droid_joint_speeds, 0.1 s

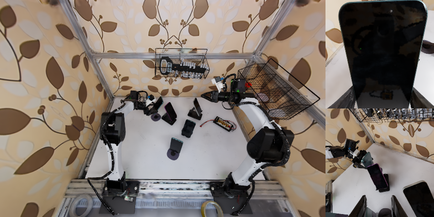R joints -5 106 97 -33 -58 -6, 469 -194 291, 45 83 -34, 68 -56 -48, 33. L joints -5 127 98 -29 56 53, 502 129 125, 24 -85 -47, -96 -27 -1, 71. Camera -58 64 798, 64 1 -77, 1 -100 0

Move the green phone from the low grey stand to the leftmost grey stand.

[0.00, 0.00, 0.00, 0.00, 0.00, 0.00, 0.64, 0.00, 0.02, -0.03, 0.05, 0.00, 0.00, 0.40]
